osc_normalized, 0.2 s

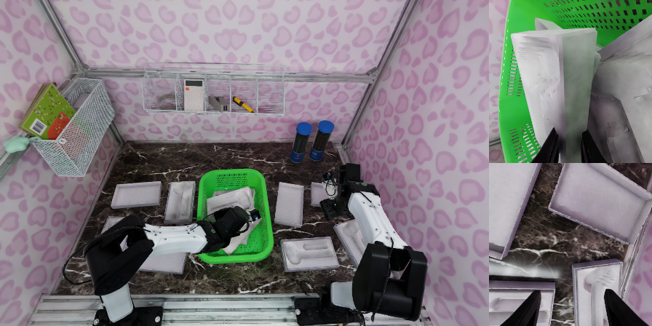R 286 -379 125, 29 -14 -95, 18 -97 19, 61. L 315 -10 76, 76 -14 -63, -64 -30 -71, 21. Camera -109 -32 876, 64 -4 -77, -5 -100 1

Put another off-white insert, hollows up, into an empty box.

[0.000, 0.000, 0.000, 0.000, 0.000, 0.000, -0.37, 0.015, 0.009, 0.073, 0.018, 0.003, -0.020, 1.00]
